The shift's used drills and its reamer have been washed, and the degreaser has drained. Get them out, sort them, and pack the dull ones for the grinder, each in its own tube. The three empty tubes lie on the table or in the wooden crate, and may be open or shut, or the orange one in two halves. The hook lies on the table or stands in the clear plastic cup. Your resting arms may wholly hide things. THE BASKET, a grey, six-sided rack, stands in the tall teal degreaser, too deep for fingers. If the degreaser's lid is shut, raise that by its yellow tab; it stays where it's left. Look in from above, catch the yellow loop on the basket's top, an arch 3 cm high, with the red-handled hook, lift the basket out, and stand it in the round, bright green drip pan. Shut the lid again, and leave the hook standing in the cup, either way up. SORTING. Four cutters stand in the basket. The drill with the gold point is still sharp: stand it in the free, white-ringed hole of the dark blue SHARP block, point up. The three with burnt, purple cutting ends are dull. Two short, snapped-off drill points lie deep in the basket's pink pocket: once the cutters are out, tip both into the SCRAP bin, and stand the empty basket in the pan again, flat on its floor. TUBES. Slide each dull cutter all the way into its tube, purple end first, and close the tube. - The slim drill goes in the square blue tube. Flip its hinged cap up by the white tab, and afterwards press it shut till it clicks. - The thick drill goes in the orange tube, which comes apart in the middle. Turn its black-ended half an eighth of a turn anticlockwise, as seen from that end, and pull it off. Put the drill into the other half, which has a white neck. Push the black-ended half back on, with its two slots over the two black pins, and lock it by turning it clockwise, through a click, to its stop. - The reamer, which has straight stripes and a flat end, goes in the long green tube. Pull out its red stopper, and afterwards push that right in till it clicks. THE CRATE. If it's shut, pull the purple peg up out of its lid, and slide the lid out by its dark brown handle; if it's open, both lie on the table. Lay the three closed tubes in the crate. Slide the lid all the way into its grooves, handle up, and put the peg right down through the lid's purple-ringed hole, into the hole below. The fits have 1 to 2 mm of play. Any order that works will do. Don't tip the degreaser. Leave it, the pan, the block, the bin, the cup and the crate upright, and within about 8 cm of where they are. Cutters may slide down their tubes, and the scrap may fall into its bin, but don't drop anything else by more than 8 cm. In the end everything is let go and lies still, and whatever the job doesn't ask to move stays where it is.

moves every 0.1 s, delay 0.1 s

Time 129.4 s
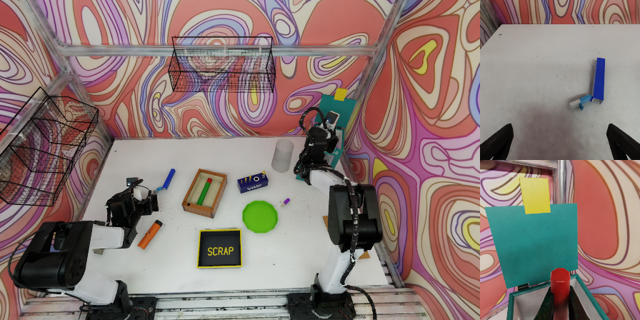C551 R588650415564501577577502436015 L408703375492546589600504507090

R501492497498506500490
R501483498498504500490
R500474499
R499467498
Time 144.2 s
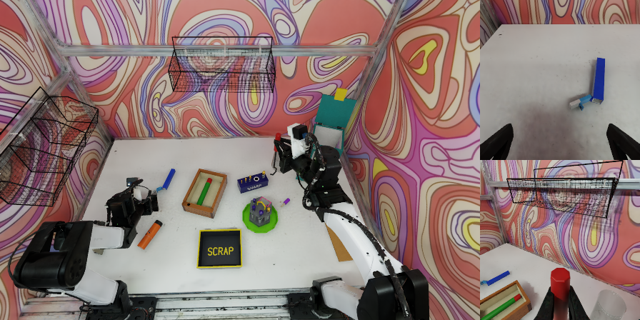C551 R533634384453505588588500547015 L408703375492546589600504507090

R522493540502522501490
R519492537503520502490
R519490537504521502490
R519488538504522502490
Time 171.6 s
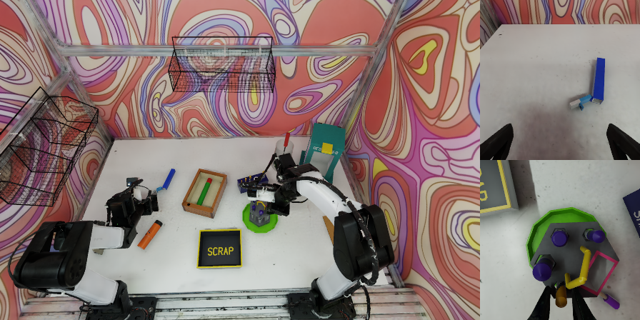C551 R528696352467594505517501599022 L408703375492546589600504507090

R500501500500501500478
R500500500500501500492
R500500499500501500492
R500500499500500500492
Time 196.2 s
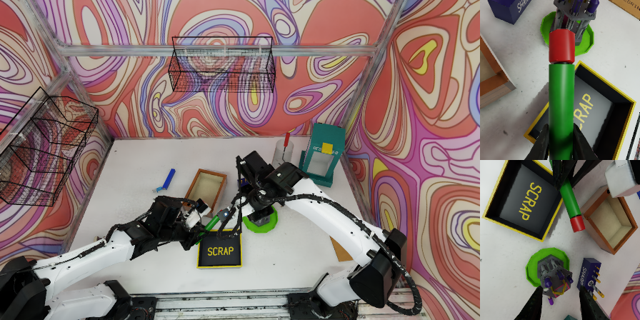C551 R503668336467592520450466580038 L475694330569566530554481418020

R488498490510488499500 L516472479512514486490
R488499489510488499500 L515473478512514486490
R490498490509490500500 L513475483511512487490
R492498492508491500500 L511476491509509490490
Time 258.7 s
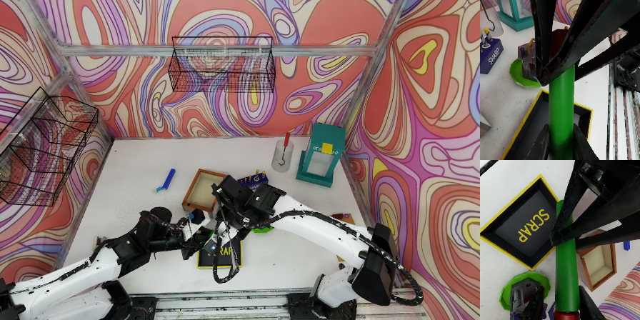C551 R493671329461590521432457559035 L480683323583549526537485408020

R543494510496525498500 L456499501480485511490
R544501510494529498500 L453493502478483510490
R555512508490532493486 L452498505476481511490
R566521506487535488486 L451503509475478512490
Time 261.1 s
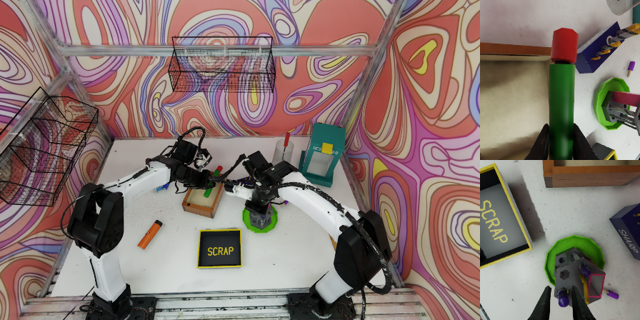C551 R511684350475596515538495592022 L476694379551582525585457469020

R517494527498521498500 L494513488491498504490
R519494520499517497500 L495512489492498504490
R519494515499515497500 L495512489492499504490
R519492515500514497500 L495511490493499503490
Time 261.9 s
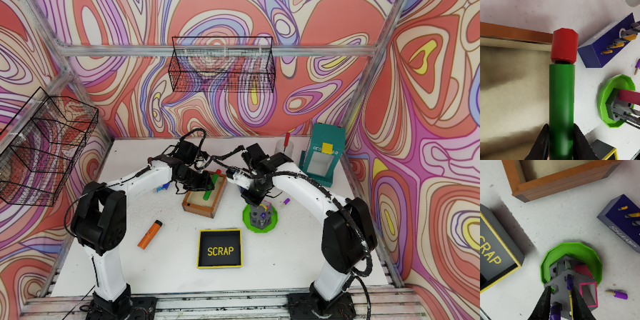C551 R510686358475596514556503583022 L475697377548585520587458474020

R521494512500512495500 L499502499
R521492509500509495500
R521491507501507495500
R521491507502506495500
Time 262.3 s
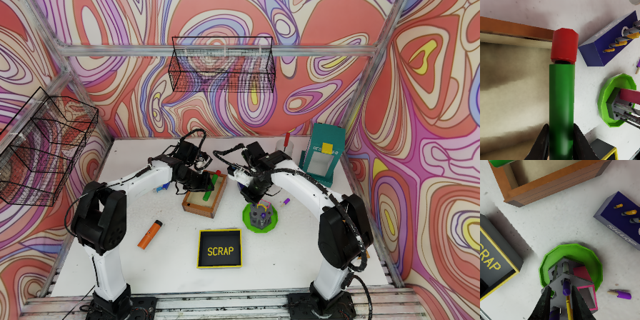C551 R510686360475596514560505580022 L475697376548586520587458474020

R521491506502505494500
R520491506502505494500
R518492506502504494500
R514494504502503496500
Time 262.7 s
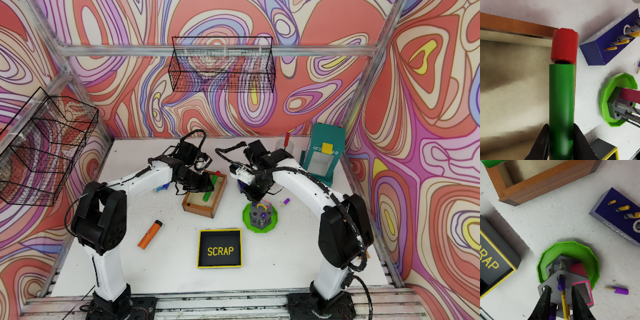C551 R513685361478596515563503577022 L475698376548586520587458475020

R509497501501502497500 L500498501
R505497499 L501498501
R501497499
R499497500
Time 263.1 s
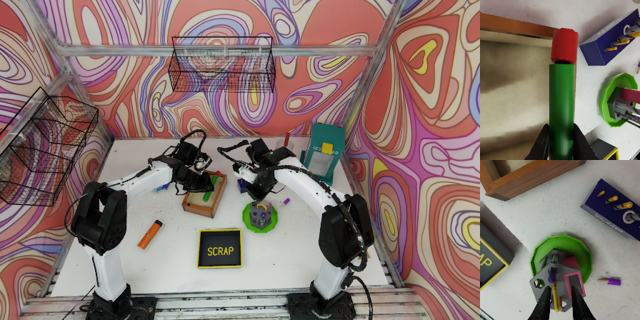C551 R515685361481597515564501577022 L475698376548586520587458474020

R498496500
R498496500
R498497500
R498498500
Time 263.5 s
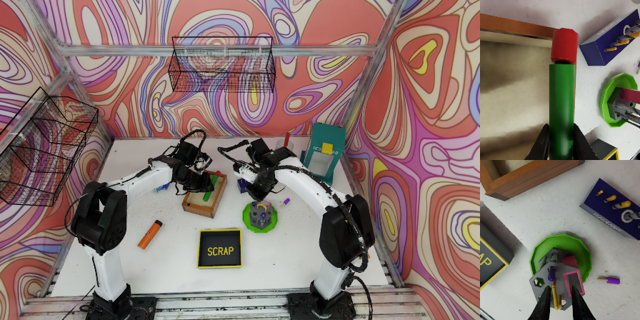C551 R516684361481597516564500576022 L475698376548586520587458474020

hold
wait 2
L501511500
L501521500
L501522499
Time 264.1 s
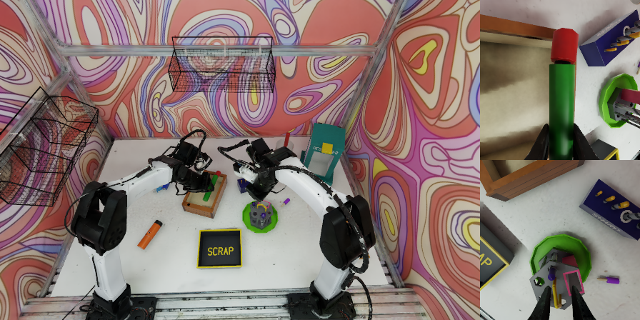C551 R516684361481597516565500576022 L474700376548585520587457474020

L502524500
L503523502
L503524501
L503523500
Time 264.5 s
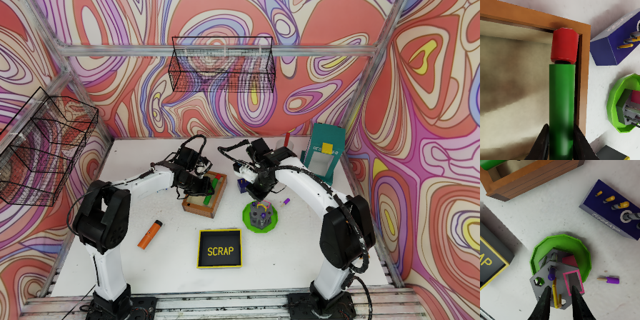C551 R515684361481597516565500576022 L474706376548585521587457474020

L503517500499501501490
L503514501
L503513500
L502515500
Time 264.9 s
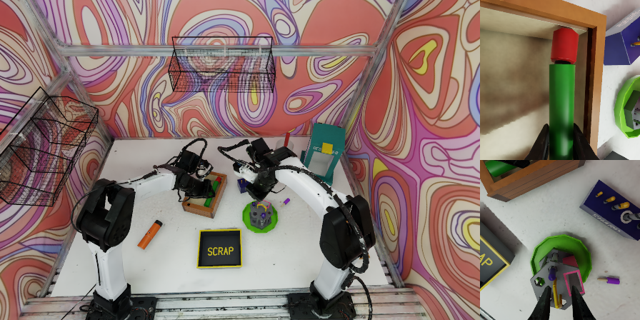C551 R515684361480597516564501576022 L475708376548585521587457474020

L502516499
L501518498
L501515498
L501512498
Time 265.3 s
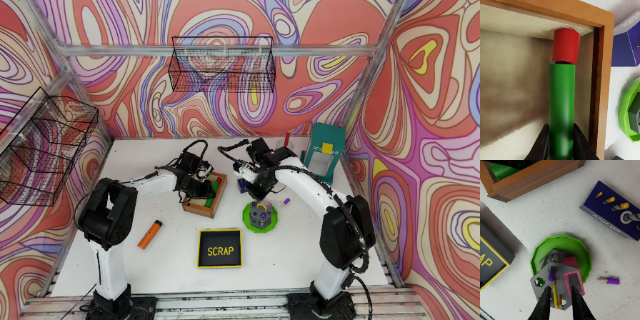C551 R515684361480597516564501576022 L475710376548585521587457474020

L501509498
L501509498
L501509497
L500509497
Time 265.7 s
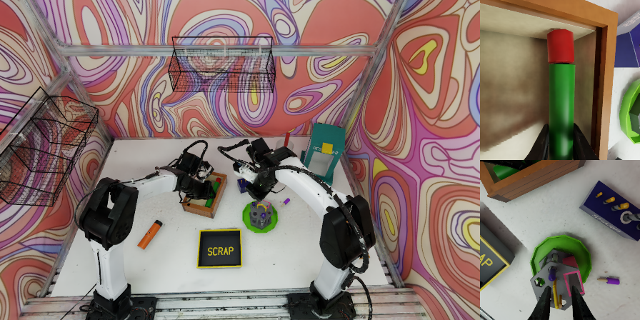C551 R515684361480597516564501576022 L475711377548585521587457474020

L500508497
L500506498
L500502499
hold
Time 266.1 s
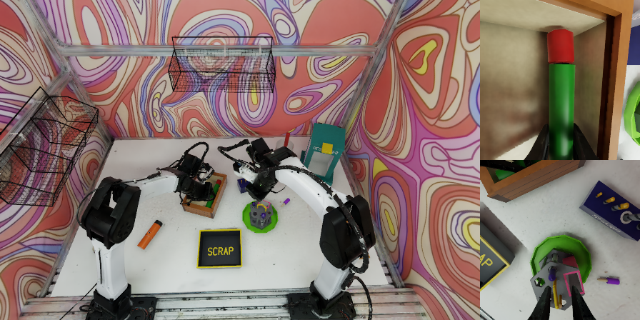C551 R515684361480597516564501576022 L475713376548586519587458474020

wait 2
R499514494 L499500500501500500514
R498527488 L500500500501500500508
R499534488 L498484500501500500507
R498531491 L496468499
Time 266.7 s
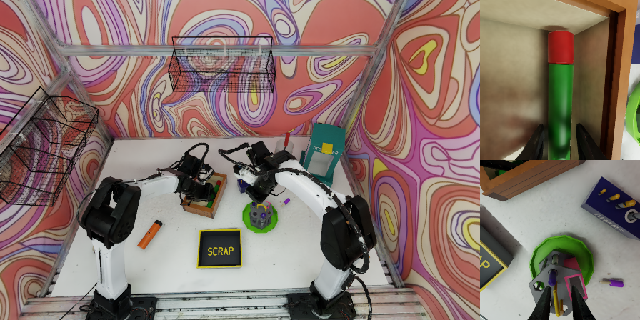C551 R516691358481597514565502576022 L475713376547586519587458474028

R497523499 L494454498
R498516501 L496454501
R499511499 L488452508503500501505
R499506498 L478457511501500504505
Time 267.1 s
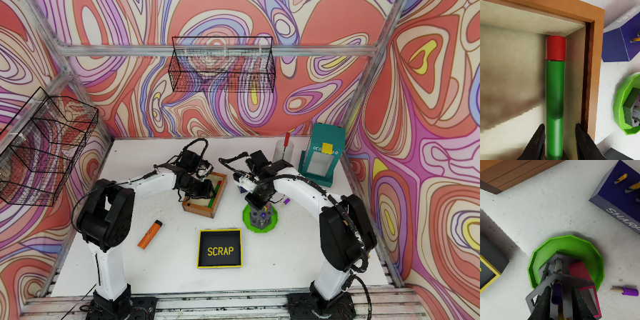C551 R515695359480597516565501576022 L475704375548586519587458474030

R500506497 L473463511500500506500
R501506495 L465468514500500508500
R502506495 L461476513499500511500
R502503496 L457480515498500512500
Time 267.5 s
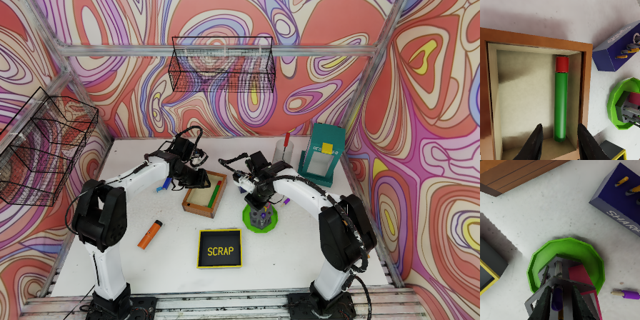C551 R515697358480597516565501576022 L466693383542588522590464475032

R501501498 L467489510497501510500
L466499510495501511500
L464505509494501512500
L461504514495501513500
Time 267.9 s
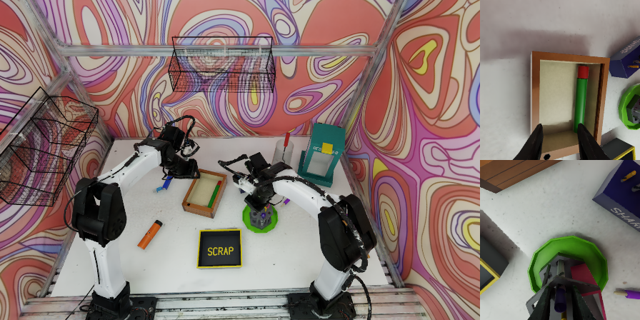C551 R515697358480597516565501576022 L458691387534591521593471476032

R501499501501500500495 L457507517497500513500
R501499500501500500495 L456511517497500513500
R501499500501500500490 L459515515497501512500
R500499501500500500491 L461520515497501512500
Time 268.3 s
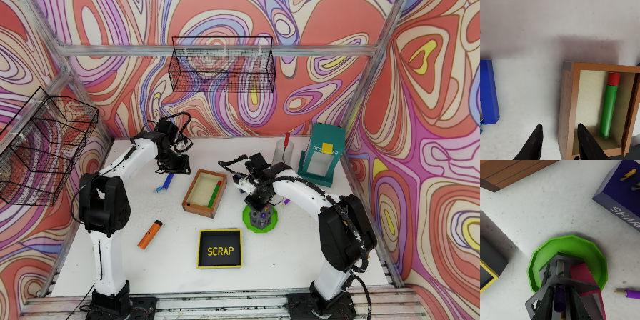C551 R515697358481597516565500576014 L446694394524595521596481478032

R500499501500499500493 L462523515497501512500
R499500500500499500495 L465523516498501511500
R499500500500499500495 L472516512498501509500
R499500500500500500495 L476513510499501507500
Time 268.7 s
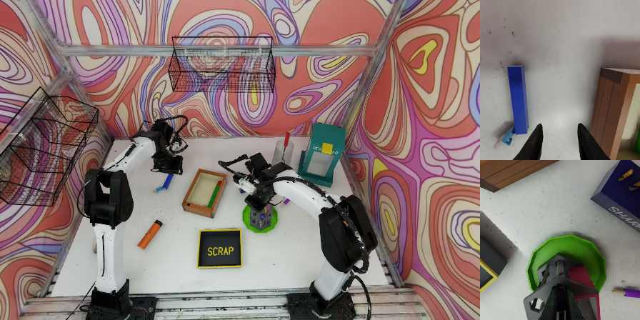C551 R515697358481597517565500576009 L436703399514597518597490478032

R499500500500500500505 L479509510499500506500
L480509510500500506500
L481509510499500505500
L483509507499500505500
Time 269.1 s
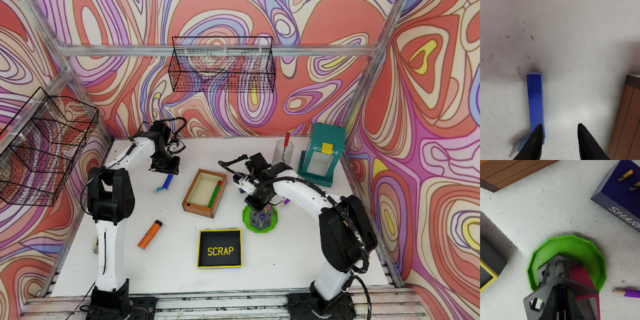C551 R515697358481597517565500576009 L432706402509598518597495478032

L485506507499500504500
L486505505499500504500
L487504505499500503500
L487504504499500503500
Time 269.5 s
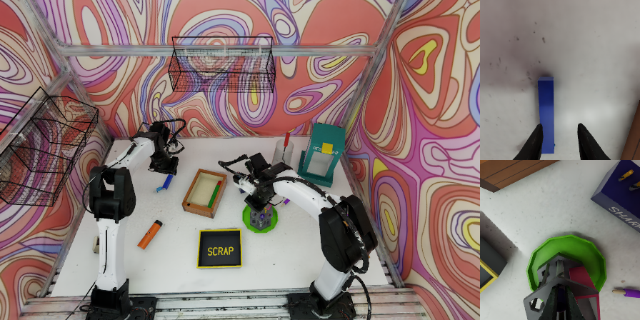C551 R515697358481597517565500576009 L429708404507598518598497478032

L487505504
L489503503
L492501503
L494499502
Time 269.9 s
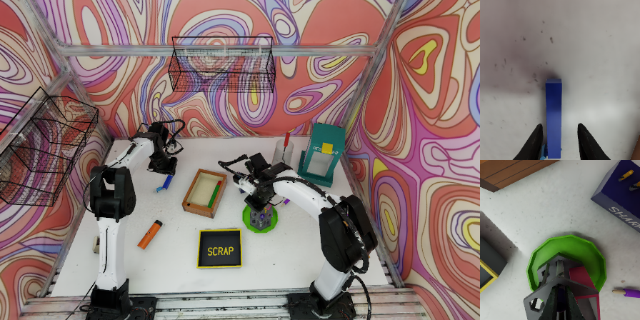C551 R515697358481597517565500576009 L427710404506598517598498478032

L495499502
L495499502
L495499502
L495500500
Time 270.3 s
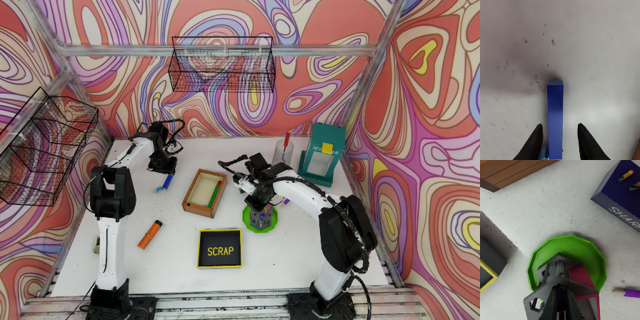C551 R515697358481597517565500576009 L427709406505598519598499478032

L496501498
L498502498
L499501498
L500501498
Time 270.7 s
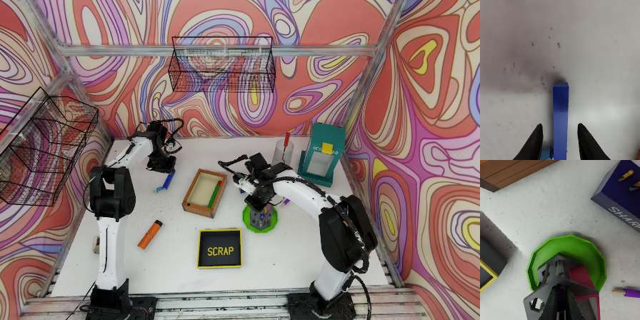C551 R515697358481597517565500576009 L426709405505598518598499478032

hold
hold
hold
R500490501500500500508
R500480500
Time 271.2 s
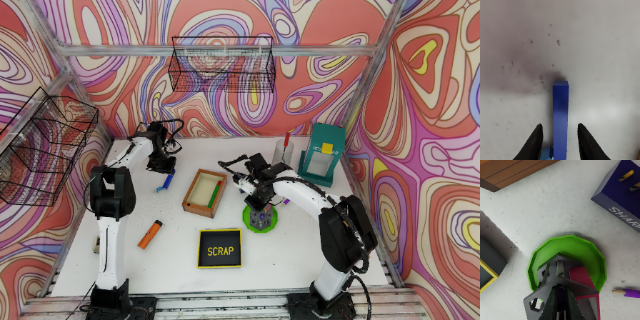C551 R515696358481597517565500576009 L426709405505598518598499478032

R501469500
R502465499
R504462497
R505461495
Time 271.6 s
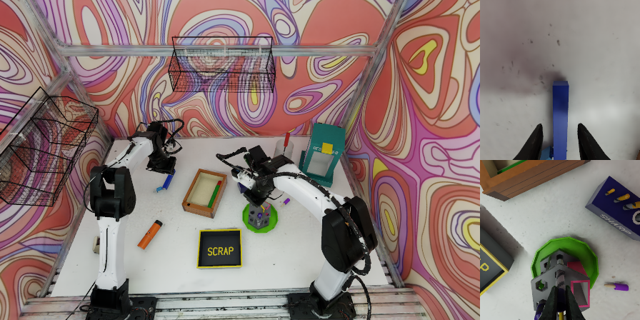C551 R513685360480596518564499576009 L426709405505598518598499478032

R506458493
R506457492
R516459479496503499500
R526465466493506498500
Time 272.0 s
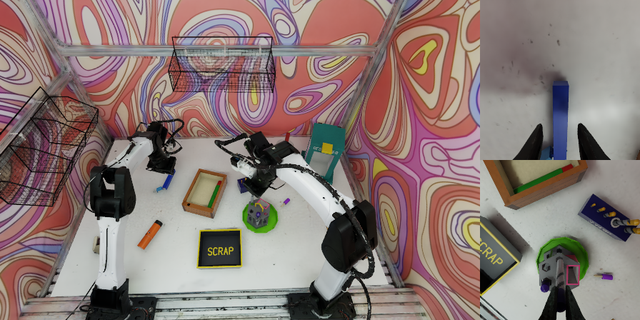C551 R513671360478595521565498576009 L426709405505598518598499478032

R535478455491510497500
R537482453492512497500
R533489460493512498500
R534502465491516497500
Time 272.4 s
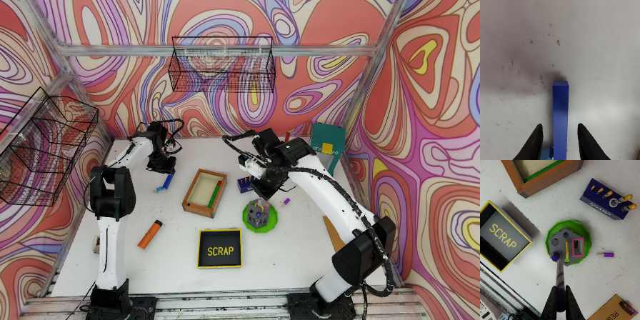C551 R521663348479596518570502571009 L426709405505598518598499478032

R534512471489520496500
R533521478488525496500
R531524483488527496500
R529525487489528497500
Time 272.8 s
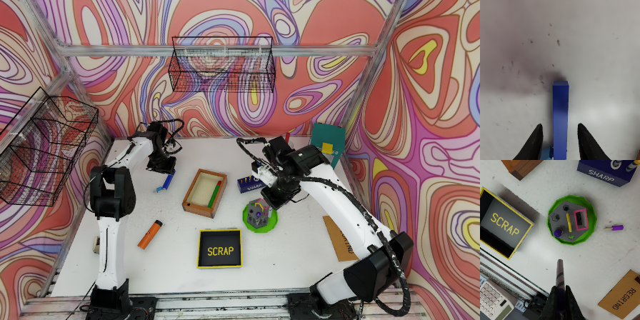C551 R529667340485598511584507553009 L426709405505598518598499478032

R529524488490529497500
R528523489491529497500
R526522490492529497500
R526523491492529497500
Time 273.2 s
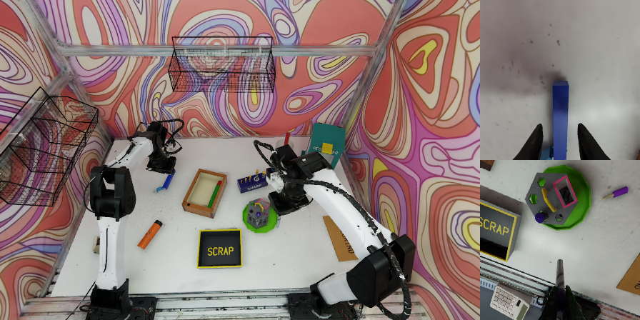C551 R535674337489599504595509531009 L426709405505598518598499478032

R526524490492529497500
R526524490492528497500
R525523489492528497500
R525522489492528497500
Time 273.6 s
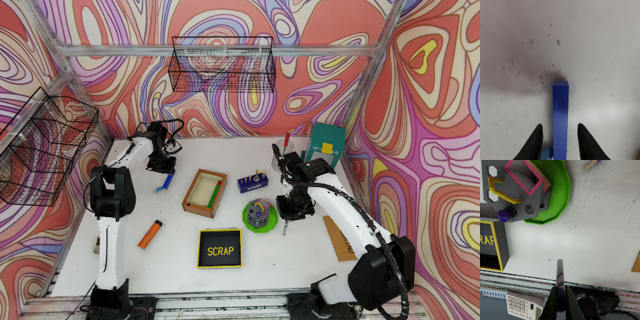C551 R542681335492600499600508504009 L426709405505598518598499478032

R524523489491528498500
R524523488491528498500
R523523487491528498500
R523523486491528498500
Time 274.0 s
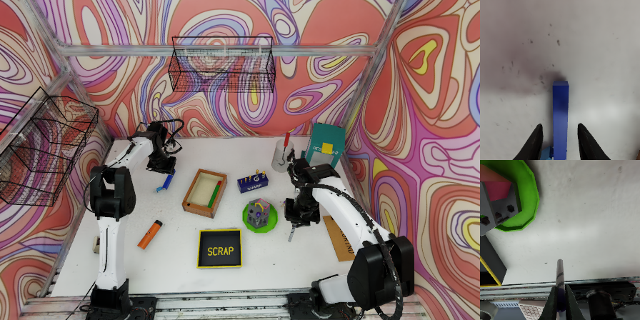C551 R549688332492599492596505473009 L426709405505598518598499478032

R522523486490528498500
R519526487492523498500
R515530489493519498500
R514532498494512499500
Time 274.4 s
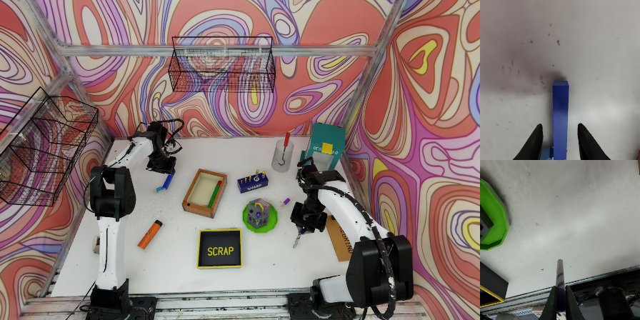C551 R554694330491599487589502454009 L426709405505598518598499478032

R515530508496507499500
R517531516498504499500
R517531518
R516532514
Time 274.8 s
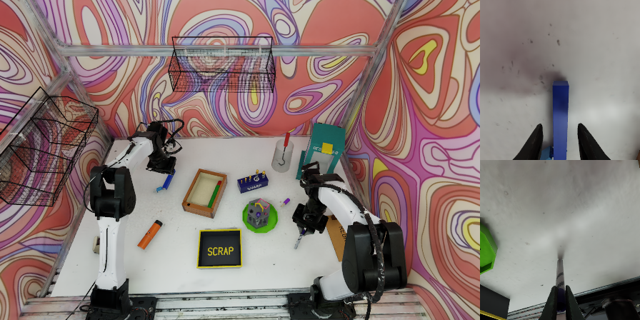C551 R557702334490599487585501447010 L426710405505598517598499478032

R514533510
R512532506497498499500
R510524499497498499500
R508521496497499499500
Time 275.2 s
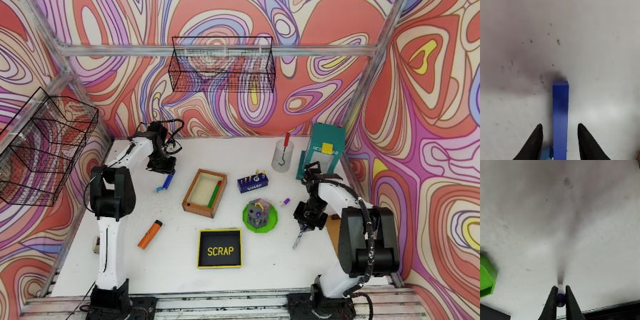C551 R559709340490599488585502447010 L426710405505598517598499478032

R508520494497499499500
R508521493496499499500
R508521492496499499500
R507520492495499499500
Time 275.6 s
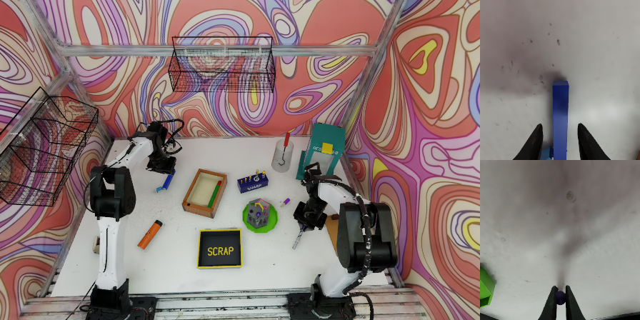C551 R560712341490599489585503448010 L426710405505598517598499478032

R507520491495500499500
R507519491495500498500
R507517490496500498500
R507513490496500498500
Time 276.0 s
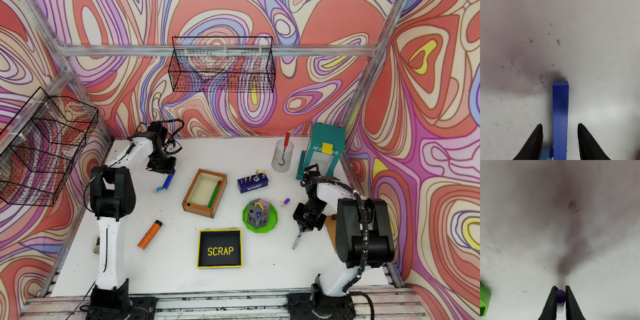C551 R560715342490599488585503448010 L426710405505598517598499478032

R507511489496500499500
R506510489495500499500
R506509489495500499500
R506509489495500499500
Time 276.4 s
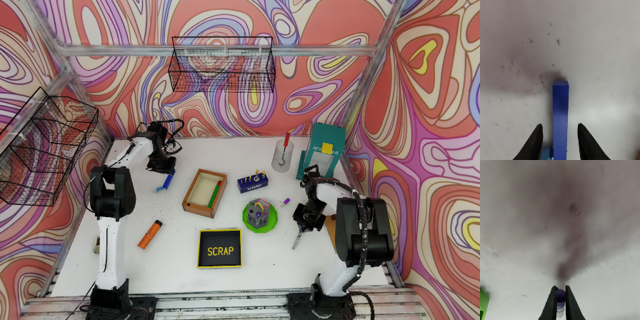C551 R560716342489599488585503447010 L426710405505598517598499478032

R506507489496499499500
R505505491497499498500
R503502496
R502500499
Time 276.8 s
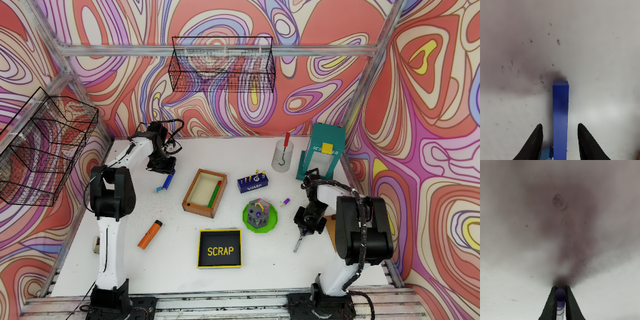C551 R561718339490598485585501447009 L426710405505598517598499478032

hold
hold
hold
hold
R501499500500500499519 L500508498
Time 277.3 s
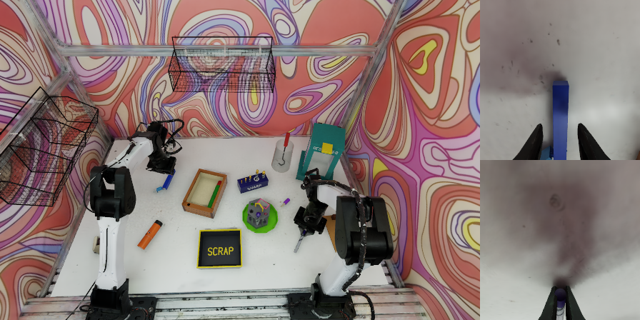C551 R561718339490598485585501448009 L426710405505598517598499478032

R501499500500500499519 L500517497
R498493497505500497511 L500523497
R492486496512500496500 L500523502
R490486492518501492500 L501514507503500500500
